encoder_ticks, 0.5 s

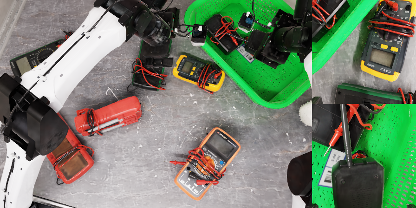R joints 9 144 138 -54 -7 -70, 594 -194 94, 46 19 -87, 88 -21 42, 80. L joints -22 137 131 -61 21 60, 495 43 124, 22 -46 -86, -98 -12 -19, 88. Camera 153 3 750, 28 7 -96, 25 -97 0
2146,3690,3613,1432,1973,1248,80,1801,3606,3536,1359,2282,2729,88

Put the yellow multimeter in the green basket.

2146,3690,3613,1432,1973,1248,80,1793,3679,3656,1251,2311,2762,88
